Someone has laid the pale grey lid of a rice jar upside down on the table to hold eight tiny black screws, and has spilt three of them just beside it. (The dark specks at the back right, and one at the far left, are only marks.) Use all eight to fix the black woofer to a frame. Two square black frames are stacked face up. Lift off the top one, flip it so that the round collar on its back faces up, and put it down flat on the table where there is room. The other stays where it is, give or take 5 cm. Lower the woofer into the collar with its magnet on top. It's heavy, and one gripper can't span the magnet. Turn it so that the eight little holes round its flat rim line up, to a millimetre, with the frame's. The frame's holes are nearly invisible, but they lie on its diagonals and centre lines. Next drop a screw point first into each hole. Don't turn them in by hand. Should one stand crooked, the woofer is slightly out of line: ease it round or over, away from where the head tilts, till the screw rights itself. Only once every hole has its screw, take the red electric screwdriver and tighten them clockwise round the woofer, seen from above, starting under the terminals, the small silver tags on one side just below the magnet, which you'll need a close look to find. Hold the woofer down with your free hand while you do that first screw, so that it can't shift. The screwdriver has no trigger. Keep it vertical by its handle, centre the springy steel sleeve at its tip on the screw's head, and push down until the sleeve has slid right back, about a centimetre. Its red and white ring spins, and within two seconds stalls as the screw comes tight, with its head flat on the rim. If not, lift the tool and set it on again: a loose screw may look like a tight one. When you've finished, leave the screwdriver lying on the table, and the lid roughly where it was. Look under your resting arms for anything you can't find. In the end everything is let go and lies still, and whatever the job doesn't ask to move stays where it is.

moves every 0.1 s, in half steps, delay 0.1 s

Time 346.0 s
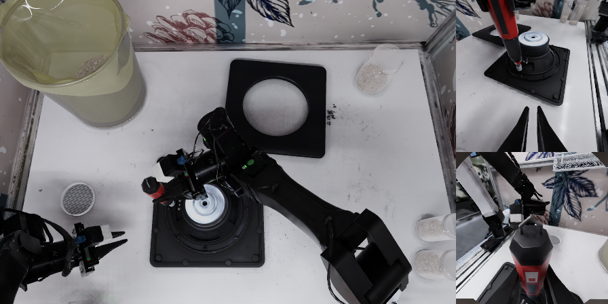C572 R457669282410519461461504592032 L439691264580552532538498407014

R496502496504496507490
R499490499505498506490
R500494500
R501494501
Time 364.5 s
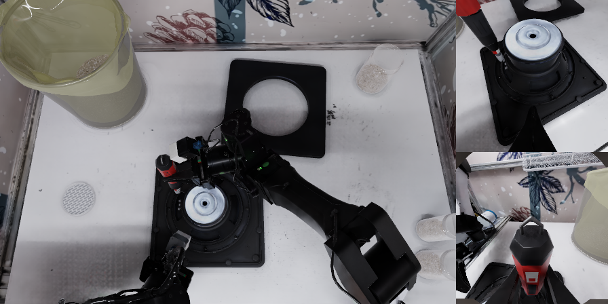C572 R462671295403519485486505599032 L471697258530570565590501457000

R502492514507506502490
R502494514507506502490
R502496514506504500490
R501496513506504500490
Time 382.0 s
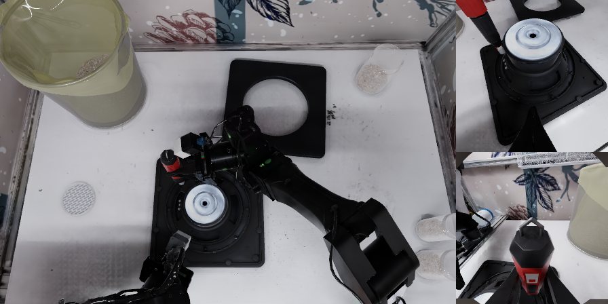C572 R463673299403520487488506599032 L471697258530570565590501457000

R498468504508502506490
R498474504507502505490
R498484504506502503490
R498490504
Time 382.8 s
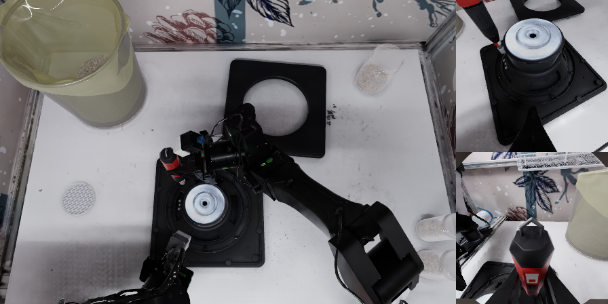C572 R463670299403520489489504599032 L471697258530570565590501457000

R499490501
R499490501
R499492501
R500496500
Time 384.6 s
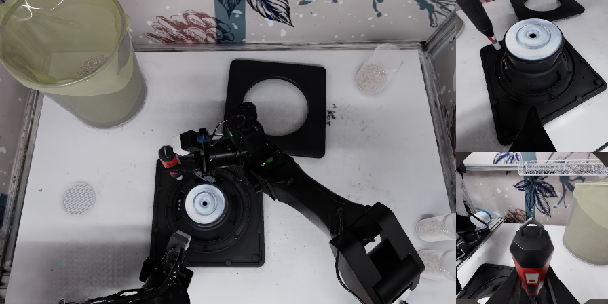C572 R463667300402517490490499599032 L471697258530570565590501457000

R503592494481502485490
R503598494479502484490
R505600493479502484490
R505598493478502485490
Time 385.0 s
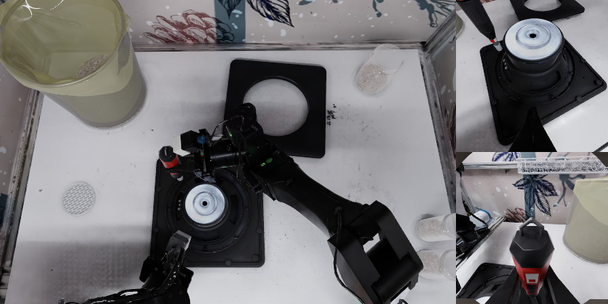C572 R463670300402518490490501600032 L471697258530570565590501457000

R506596492478502485490
R505596490478502485490
R505590490479502484490
R505588490479502484490
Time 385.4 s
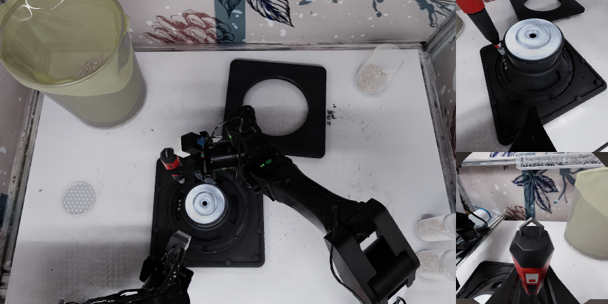C572 R463672300402519490490502600032 L471697258530570565590501457000

R506588492479502484490
R506588492478504485490
R506588492478504485490
R506588492479502484490
R506588492479502484490
R506584492479502484490
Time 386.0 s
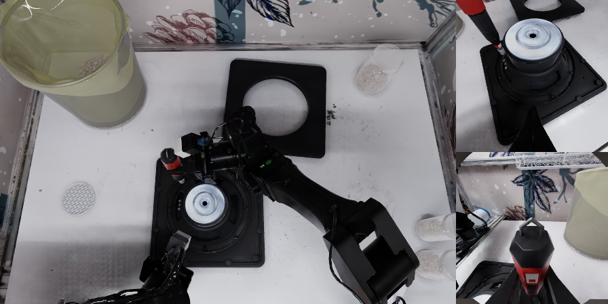C572 R463675300402520490491503600032 L471697258530570565590501457000

R506566492482502487490
R507564493481504485490
R507564493481504485490
R507562493481504485490
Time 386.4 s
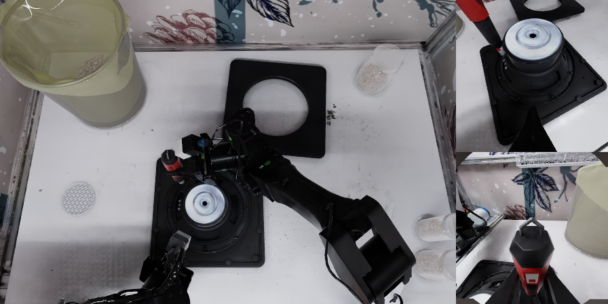C572 R463675300402519490490502599032 L471697258530570565590501457000

R507562493481504485490
R507562493481504485490
R500500500500500500490
hold
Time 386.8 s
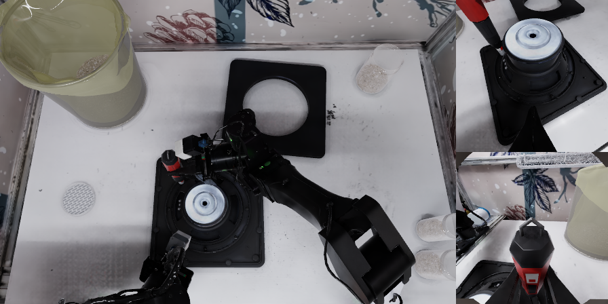C572 R463675300402518490490501599032 L471697258530570565590501457000

hold
R500504500
R499474499507498505490
R496444498517496512490
R496444498517496512490
R494414500523494519490
R493386501533494527490
R493386501533494527490
R493388501532494525490
R494388503532494525490
R494388503532494525490 L485476495
R494388503532494525490 L469450490499502501500
R493388501532494525490 L471452492
R494402503525496518490 L490448501494506508500
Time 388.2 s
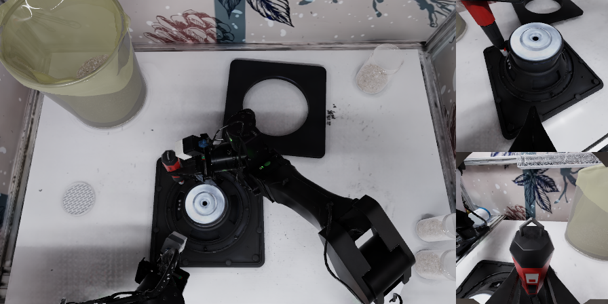C572 R463675300402517489490501599032 L470692257532569565590499457000

R498418504514500509490 L501456507489512521500
R501442504503504500490 L509468516485524531500
R506482500488506490490 L515478519482534530500
R528496515486512488490 L511496517478542529500
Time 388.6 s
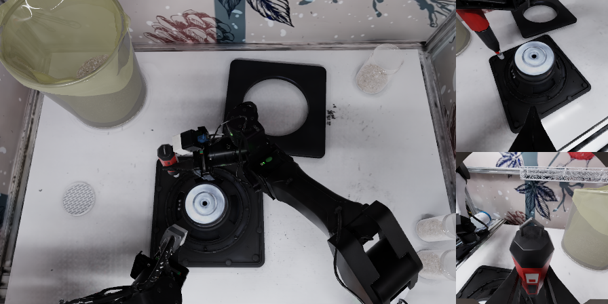C572 R462664300402515490489497599032 L471683261530574560588504452000

R550492530488516490490 L512502513478548526500
R550478530495516494490 L513500505481544518500
R571472533499520499490 L517494506484548509500
R580484524499520499490 L518492511484550506500
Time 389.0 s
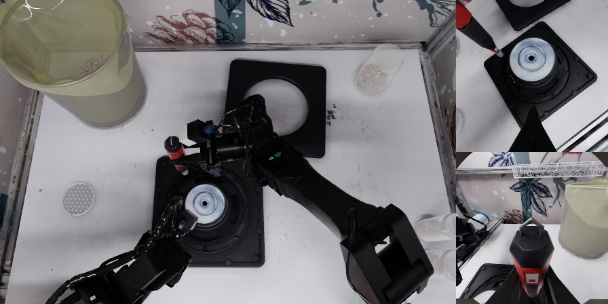C572 R469662305402518496496501600032 L471684264530584546578507437000

R566502510496516498490 L517492512487542504500
R551516508499512499490 L519488515487548498500
R538524503500510500490 L521486516489554494500
R524532500500508500490 L519484526491558487500
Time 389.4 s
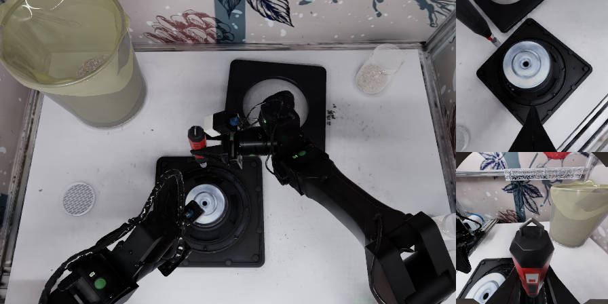C572 R478663308402519503504503600032 L472684268534587536567504426000

R516534496 L523484525495564483500
R506518497 L525484521500566476500
R504510499 L526482519503566470500
R501510499 L526480519507564466500
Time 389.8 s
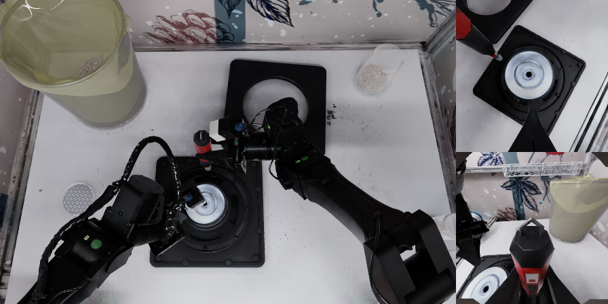C572 R480666307402519504505502600032 L473684274548585521546496411000

R503512497 L528478518510558466500
R503514497 L526476511511548471500
R503516497 L521478508512538472500
R503512497 L515482508512530475500
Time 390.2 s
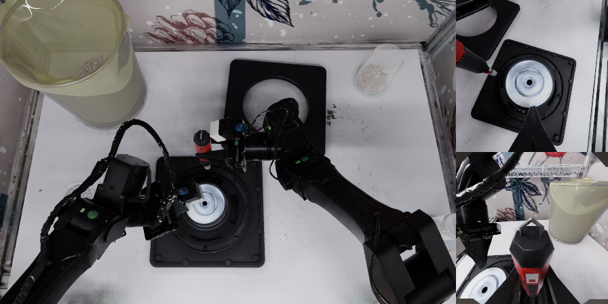C572 R480666307402518505505502600032 L474684277559580512527494404000

R501508499 L509488510511526476500
L508492512509524478500
L507494513509524478500
L508490512508520479500
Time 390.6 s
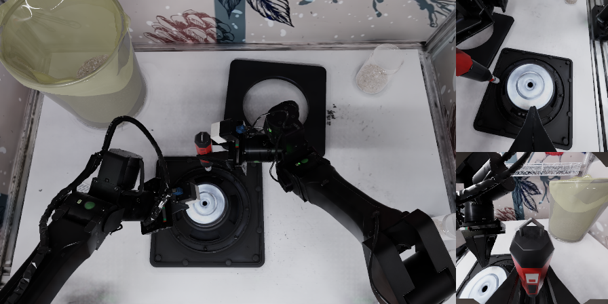C572 R480667307402518506506502600032 L474684279567574508516496401000

L510486507506516483500
L513482505506512486500
L511482503505508487500
L510484502502506490500
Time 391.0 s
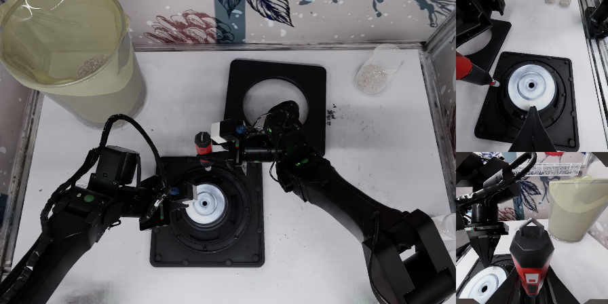C572 R480667307402518506506502600032 L474684280570572506511497401000

L507486502502504490500
L506488503500502492500
L503494500
hold
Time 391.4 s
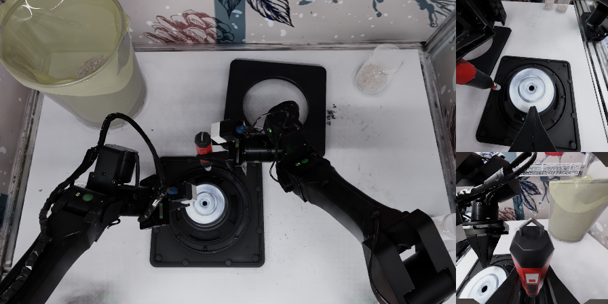C572 R480667307402518506506502600032 L475682280572569505510498401000

hold
hold
hold
hold
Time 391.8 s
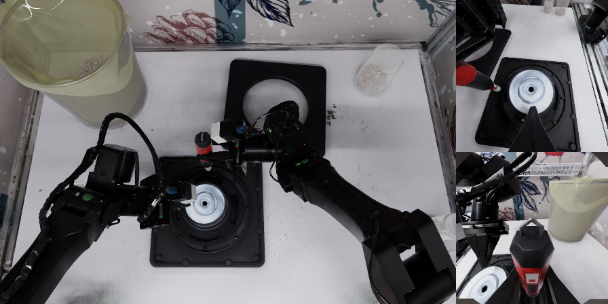C572 R480667307402518506506502600032 L475682280573568505509497400000

R500510500
R497520500
R497524500
R497526503
R500542503494502497490
R501552501492502494490
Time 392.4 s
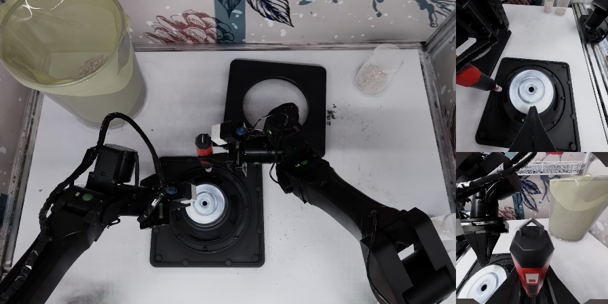C572 R481670307402518506506502600032 L475682280573568505509497400000

R501550501490502495490
R501546501492502494490
R504554499488502492490
R504560496485502489490
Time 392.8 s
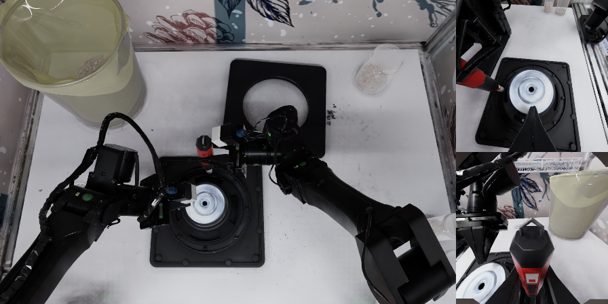C572 R481672307402518506506502600032 L475682280573568505509497400000

R504564496482502489490
R503562497485504489490
R506562497485504489490
R506568497482504489490
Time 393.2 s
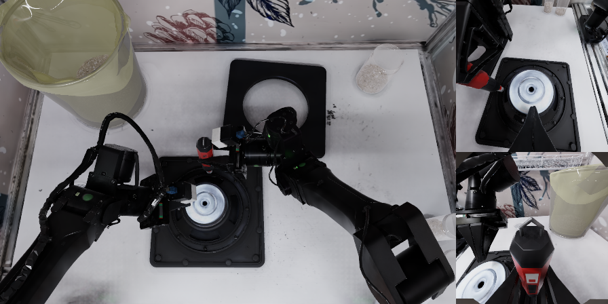C572 R481673306402519506506503600032 L475682280573568505509497400000

R506570497481504488490
R504570496479504486490
R506570495479504486490
R506570495476504486490
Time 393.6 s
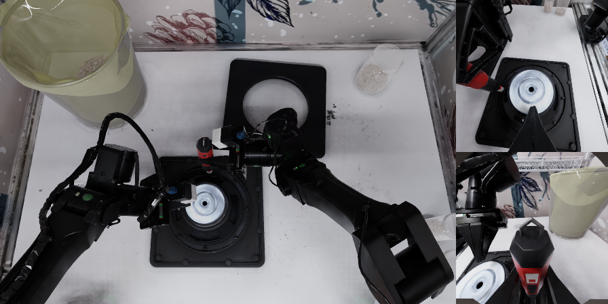C572 R481673307402518506506502600032 L475682280573568505509497400000

R506570495476504486490
R506570495478504485490
R507570493479504486490
R507566493479504486490
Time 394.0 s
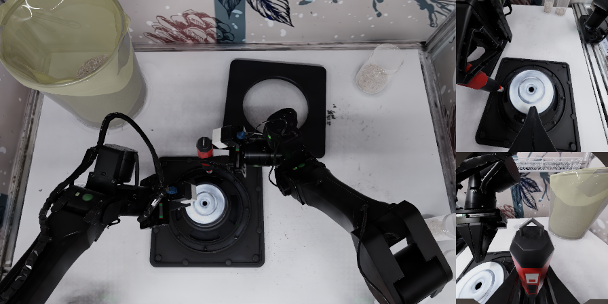C572 R480673307402517506507501600032 L475682280573568505509497400000

R507566493478504485490
R507566493476504486490
R509566495476504486490
R509566495478504485490
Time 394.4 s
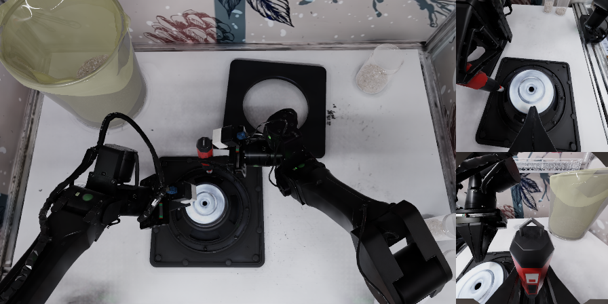C572 R480673307402517506507501600032 L475682280573568505510498400000

R509566492478504485490
R507566490478504485490
R509566492478504485490
R507566493478504485490
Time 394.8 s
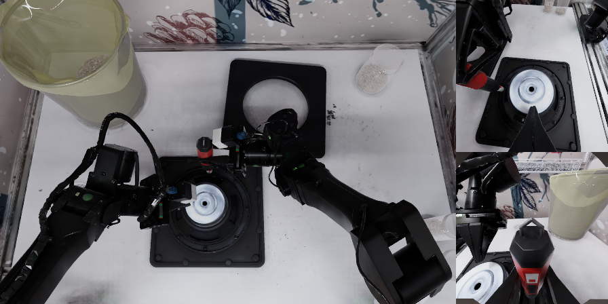C572 R480673307402517506507501600032 L475682280573568505510498400000

R507566493477504484490
R507566493477504484490
R507566493477504484490
R507566493477504484490
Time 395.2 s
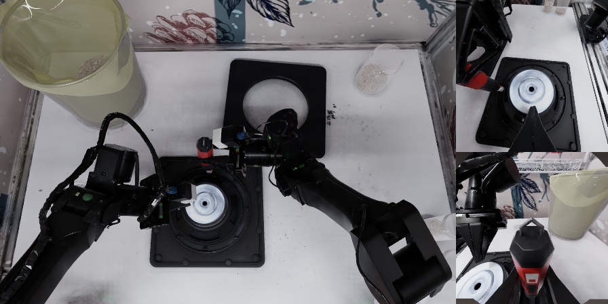C572 R480673307402517506507501600032 L475682280573568505510498400000

R507566493477504484490
R509566495477506484490
R509566495477506484490
R509566495477506484490
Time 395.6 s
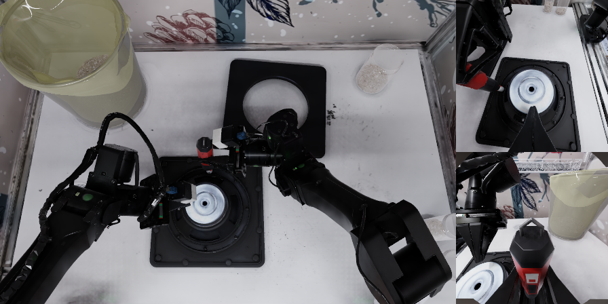C572 R480673307402517506507501600032 L475682280573568505510498400000

R510566493477506484490
R509566495477506484490
R509566495477506484490
R509566495477506484490
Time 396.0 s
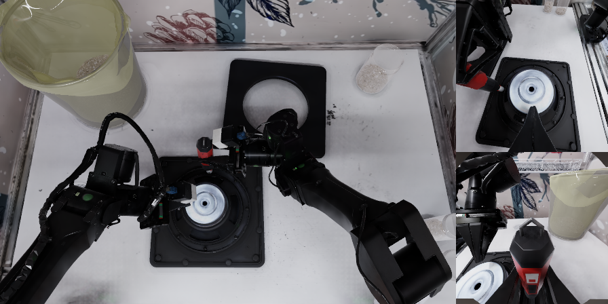C572 R480673307402517506507501600032 L475682280573568505510498400000

R509566495477506484490
R509566495477506484490
R510566496477506484490
R510566496477506484490
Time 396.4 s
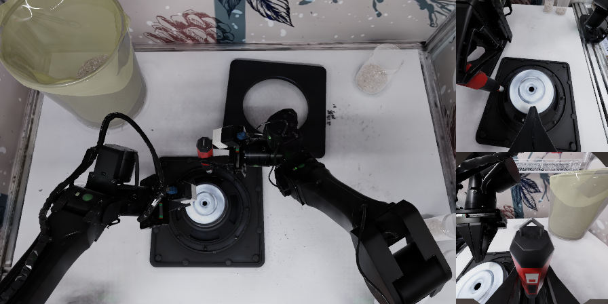C572 R480673307402517506507501600032 L475682280573568505510498400000

R510566493477506484490
R509566495477506484490
R509566495477506484490
R509566495477506484490
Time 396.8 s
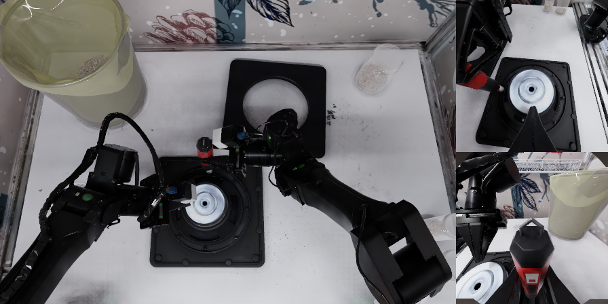C572 R480673307402517506507501600032 L475682280573568505510498400000

R509566495477506484490
R509566495477506484490
R509566495477506484490
R510566493477506484490
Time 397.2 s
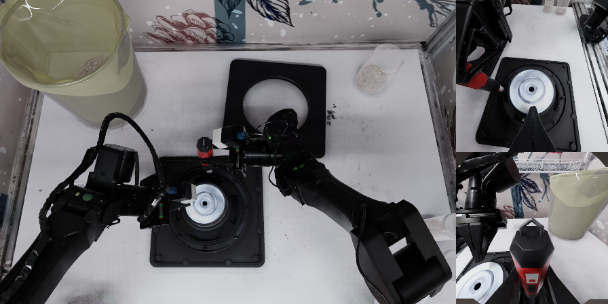C572 R480673307402517506507501600032 L475682280573568505510498400000

R510566493477506484490
R509566495478506485490
R510566493477506484490
R509566495477506484490
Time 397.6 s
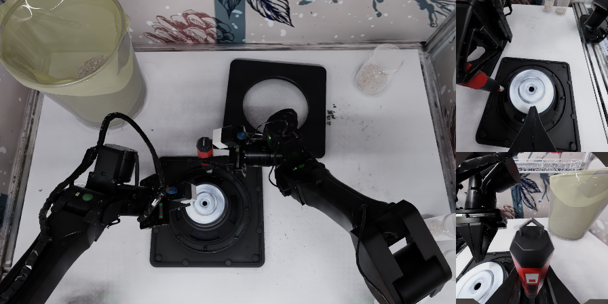C572 R480673307402517506507501600032 L475682280573568505510498400000

R509566495477506484490
R509566495477506484490
R510566496477506484490
R510566496477506484490
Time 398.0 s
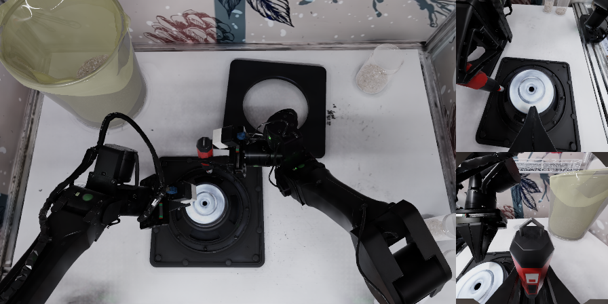C572 R480673307402517506507501600032 L475682280573568505510498400000

R509566495477506484490
R509566495477506484490
R509566495477506484490
R509566495477506484490
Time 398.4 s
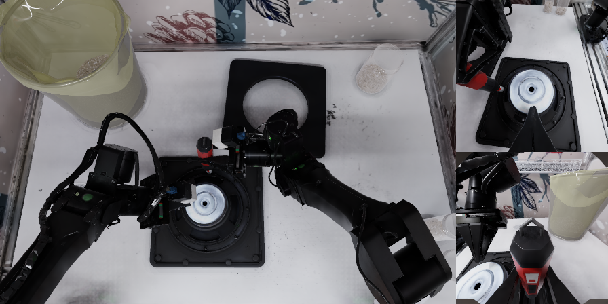C572 R480673307402517506507501600032 L475682280573568505510498400000

R509566495477506484490
R509566495477506484490
R509568495477506484490
R509566495477506484490
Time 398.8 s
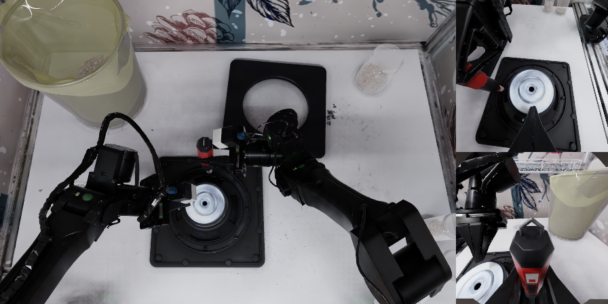C572 R480673307402517506507501600032 L475682280573568505510498400000

R509566495477506484490
R510566496477506484490
R510566496477506484490
R509566495477506484490
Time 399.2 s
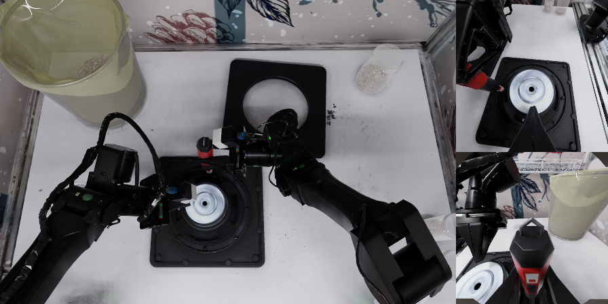C572 R480673307402517506507501600032 L475682280573568505510498400000

R509566495477506484490
R509566495477506484490
R509566495477506484490
R509566495477506484490
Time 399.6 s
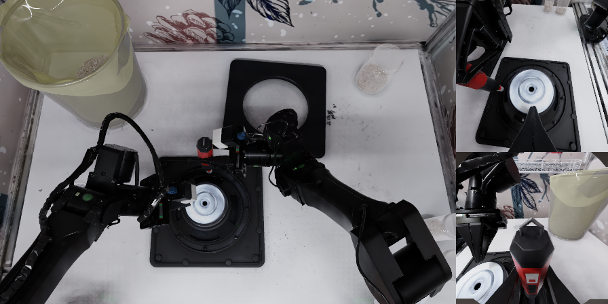C572 R480673307402517506507501600032 L475682280573568505510498400000

R509566495477506484490
R509566495477506484490
R509566495477506484490
R510566496477506484490
